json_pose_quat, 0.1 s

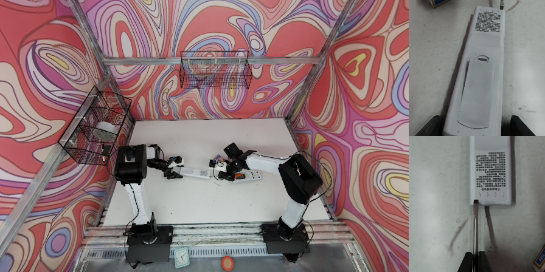R 271 -31 43, 3 51 -86, 98 -17 -7, 4. L 320 190 14, -2 -80 -60, -100 1 2, 63. Camera -141 57 891, 64 -1 -77, -2 -100 -1
{"right": {"position": [0.271, -0.031, 0.043], "rotation": [0.193, -0.745, -0.613, -0.180], "gripper": 0.004}, "left": {"position": [0.320, 0.190, 0.014], "rotation": [0.326, 0.632, -0.632, 0.307], "gripper": 0.063}}

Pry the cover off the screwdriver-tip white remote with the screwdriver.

{"right": {"position": [0.286, -0.027, 0.065], "rotation": [0.191, -0.733, -0.614, -0.221], "gripper": 0.000}, "left": {"position": [0.324, 0.189, 0.025], "rotation": [0.299, 0.633, -0.652, 0.292], "gripper": 0.064}}
